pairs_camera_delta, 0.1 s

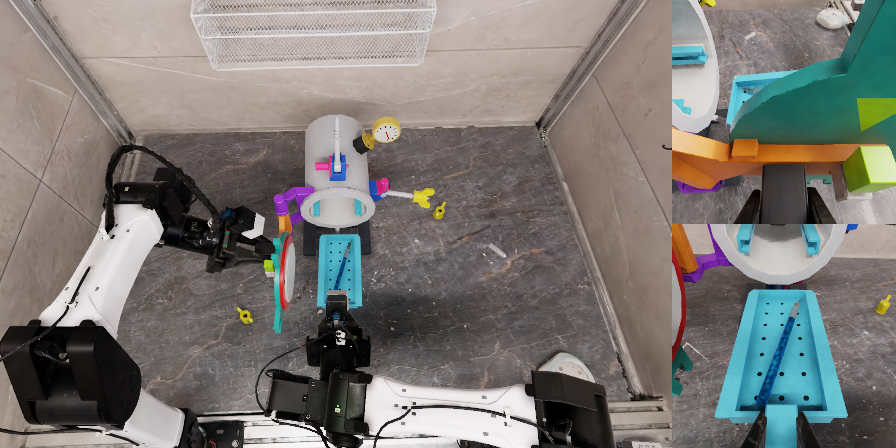R 6 158 682, 3 -60 80, 100 0 -3, 18. L -130 49 687, 86 27 44, -4 89 -46, 24. Camera 838, 0 -45 -89

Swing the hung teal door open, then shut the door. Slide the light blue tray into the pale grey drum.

R: position x=+0 y=-12 z=-22 rotation rx=+4.3 ry=-2.5 rz=-0.4 grip=-14 | L: grip=-11
